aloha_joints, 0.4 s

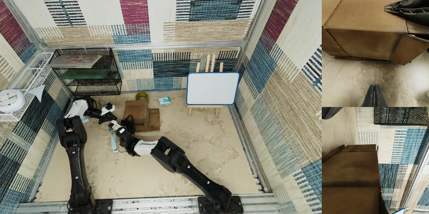R joints 57 153 109 43 60 -89, 466 147 92, 100 -5 -3, 3 1 100, 3. L joints 10 146 126 -77 55 101, 484 254 50, 6 -82 -58, -100 -7 0, 0. Camera -108 -48 901, 62 1 -79, -2 -100 -3
[0.177, 2.554, 2.192, -1.342, 0.957, 1.763, 0.00, 0.998, 2.678, 1.903, 0.754, 1.046, -1.557, 0.03]

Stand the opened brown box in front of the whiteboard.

[0.177, 2.554, 2.192, -1.342, 0.957, 1.763, 0.00, 1.009, 2.602, 1.867, 0.713, 1.057, -1.557, 0.00]
